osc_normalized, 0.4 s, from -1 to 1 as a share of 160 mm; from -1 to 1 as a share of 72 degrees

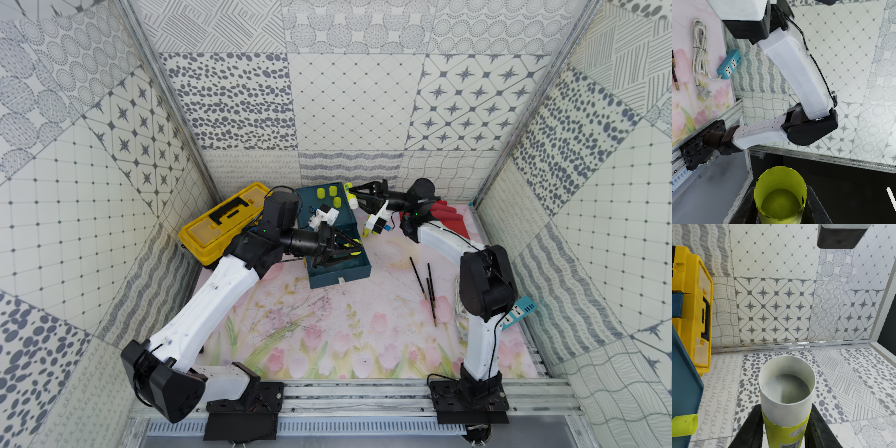R 442 10 356, 6 99 15, -3 -15 99, 24. L 234 18 385, -1 -97 -25, -1 -25 97, 24. Camera -110 63 901, 63 -1 -77, -1 -100 0

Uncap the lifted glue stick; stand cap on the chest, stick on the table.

[0.000, 0.000, 0.000, 0.000, 0.000, 0.000, 0.99, 0.001, 0.000, -0.002, -0.001, 0.000, 0.005, 0.99]
